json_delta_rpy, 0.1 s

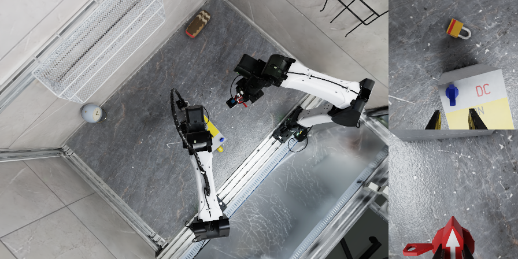R 279 -185 157, 3 26 -96, 99 -15 -1, 18. L 363 39 151, 35 -12 -93, -32 -95 1, 28. Camera 289 91 928, 5 -5 -100, -73 -68 0

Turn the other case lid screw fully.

{"right": {"position": {"x": -0.5, "y": -0.3, "z": -0.1}, "grip": 0.00}, "left": {"position": {"x": 2.8, "y": 0.1, "z": -2.6}, "rotation": {"roll": 0.0, "pitch": -0.3, "yaw": 0.8}, "grip": 0.29}}
